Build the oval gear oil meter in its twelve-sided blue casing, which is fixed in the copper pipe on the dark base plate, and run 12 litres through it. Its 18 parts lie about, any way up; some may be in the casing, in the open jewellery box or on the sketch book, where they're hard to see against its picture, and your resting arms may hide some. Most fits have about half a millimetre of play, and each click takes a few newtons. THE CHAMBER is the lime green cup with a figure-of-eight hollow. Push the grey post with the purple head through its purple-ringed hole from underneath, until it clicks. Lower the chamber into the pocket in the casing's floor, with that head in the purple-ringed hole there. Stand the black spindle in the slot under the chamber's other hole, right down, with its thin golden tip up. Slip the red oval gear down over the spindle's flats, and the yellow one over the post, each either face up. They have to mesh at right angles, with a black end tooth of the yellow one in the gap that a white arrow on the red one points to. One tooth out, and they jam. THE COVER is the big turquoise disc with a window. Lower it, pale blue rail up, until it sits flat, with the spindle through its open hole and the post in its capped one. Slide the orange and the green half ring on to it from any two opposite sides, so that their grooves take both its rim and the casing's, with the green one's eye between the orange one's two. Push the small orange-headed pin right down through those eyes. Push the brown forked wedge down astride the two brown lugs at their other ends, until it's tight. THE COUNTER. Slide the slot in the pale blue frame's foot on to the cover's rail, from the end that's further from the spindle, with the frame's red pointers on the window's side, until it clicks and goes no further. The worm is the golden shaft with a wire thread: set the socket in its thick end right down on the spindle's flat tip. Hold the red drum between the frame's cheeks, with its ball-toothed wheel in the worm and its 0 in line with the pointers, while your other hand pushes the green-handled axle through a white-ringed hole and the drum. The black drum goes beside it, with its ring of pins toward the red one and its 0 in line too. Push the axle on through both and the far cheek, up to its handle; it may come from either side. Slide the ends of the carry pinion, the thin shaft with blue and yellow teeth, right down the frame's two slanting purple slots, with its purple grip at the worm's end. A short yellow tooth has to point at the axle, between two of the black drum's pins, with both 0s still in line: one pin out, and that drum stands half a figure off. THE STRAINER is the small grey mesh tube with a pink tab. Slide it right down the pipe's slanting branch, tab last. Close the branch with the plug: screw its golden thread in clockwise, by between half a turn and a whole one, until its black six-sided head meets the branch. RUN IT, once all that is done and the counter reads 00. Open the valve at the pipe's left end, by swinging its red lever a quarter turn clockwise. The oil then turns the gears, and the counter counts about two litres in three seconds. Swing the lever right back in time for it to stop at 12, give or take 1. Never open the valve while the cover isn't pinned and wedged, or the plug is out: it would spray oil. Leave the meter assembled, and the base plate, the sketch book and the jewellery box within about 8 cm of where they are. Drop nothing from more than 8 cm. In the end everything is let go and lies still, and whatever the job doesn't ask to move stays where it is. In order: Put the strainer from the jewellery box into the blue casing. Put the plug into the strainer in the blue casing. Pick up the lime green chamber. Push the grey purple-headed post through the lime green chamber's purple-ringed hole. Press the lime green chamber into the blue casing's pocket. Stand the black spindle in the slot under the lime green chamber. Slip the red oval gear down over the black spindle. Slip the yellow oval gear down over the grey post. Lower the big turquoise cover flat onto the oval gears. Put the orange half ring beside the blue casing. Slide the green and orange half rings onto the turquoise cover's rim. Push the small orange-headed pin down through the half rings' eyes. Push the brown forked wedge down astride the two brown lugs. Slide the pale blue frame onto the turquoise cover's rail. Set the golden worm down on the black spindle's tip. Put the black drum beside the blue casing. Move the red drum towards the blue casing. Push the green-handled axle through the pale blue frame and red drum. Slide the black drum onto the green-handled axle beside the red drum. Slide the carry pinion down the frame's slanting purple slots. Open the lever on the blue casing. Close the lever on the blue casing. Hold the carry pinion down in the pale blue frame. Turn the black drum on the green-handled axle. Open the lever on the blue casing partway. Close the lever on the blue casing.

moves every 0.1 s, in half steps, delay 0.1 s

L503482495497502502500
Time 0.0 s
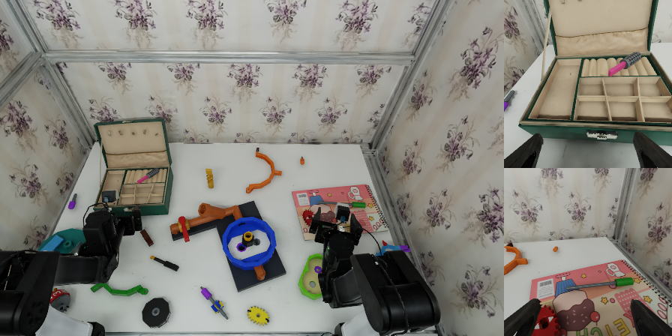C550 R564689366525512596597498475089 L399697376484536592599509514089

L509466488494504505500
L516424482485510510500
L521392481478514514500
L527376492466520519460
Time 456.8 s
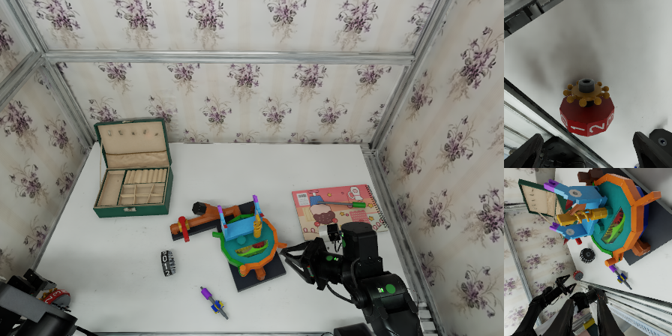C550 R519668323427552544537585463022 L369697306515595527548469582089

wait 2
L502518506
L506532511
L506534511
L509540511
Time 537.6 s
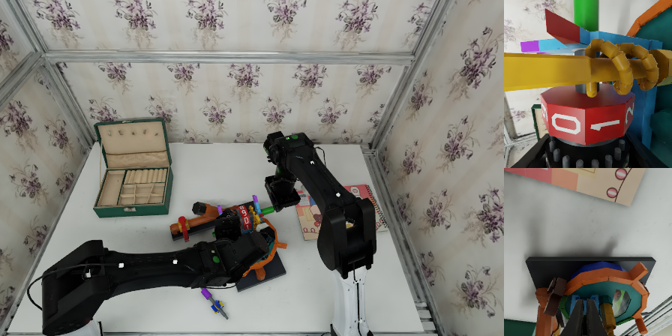C550 R519687366492600494534497406002 L486684356497543590514590458069

R483482495505498506500
R483484495503498508500
R486490495501498507500
R489496496
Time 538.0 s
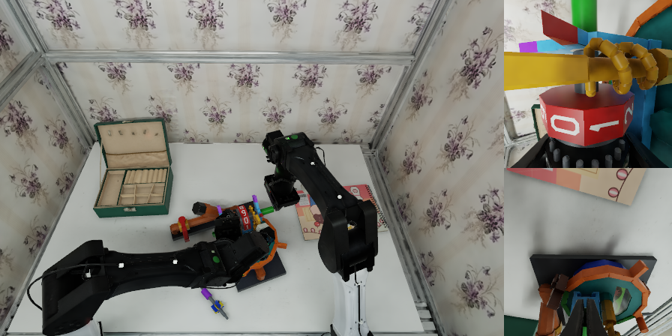C550 R519685366492600497534500406002 L486684356497543590514590458069

R489500496
R489500496
R489500496
R490500497
R500500500500500500500
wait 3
R507500502500500503500
R515500506499502506500
R523498510 L500500500499498498514
R530498512
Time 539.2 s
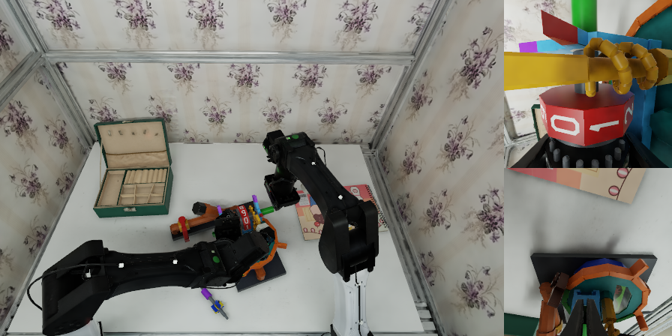C550 R519685366490599497533500406002 L486684356497543590514590458069

R535498513
R541496514502500493500 L500502500500498500490
R546496517503500490500 L497506500498500501489
R552494518504500489500 L499506498498500501494
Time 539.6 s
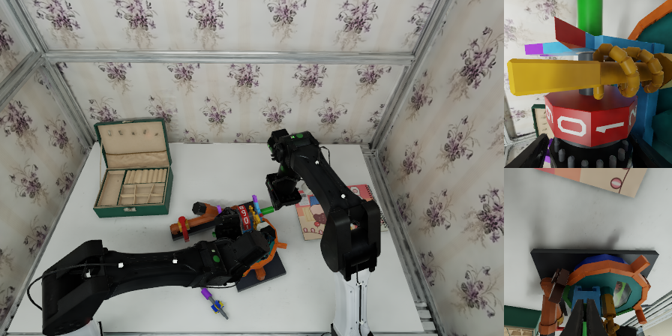C550 R518684366485599495533501406002 L486684356497543590515590458074

R555494518504500489500 L499504498
R558496518503502488500
R556496517503502485500 L500502500500500500510
R550496515503502485500 L500502500501500502510
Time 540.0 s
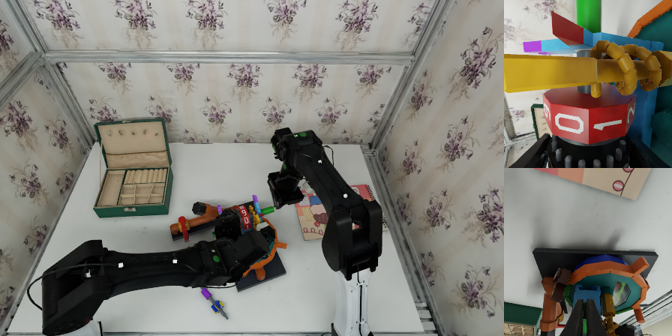C550 R520684367483598496534502406002 L486684356497543590515589458073

R545500513502502483500 L500502500501500502506
R545502513502502483500
R545502513502502483500
R545504513502502483500
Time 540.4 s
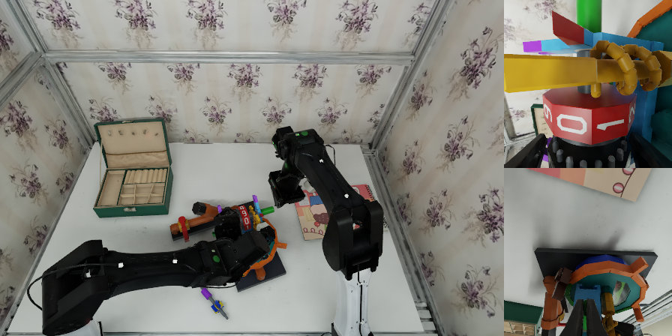C550 R520683367483598496535502406002 L486684356497543590515589458081

R541506511502502486500
R535508508502502486500 L500502500500498500500
R522508506500500490500
R511508501499500493500
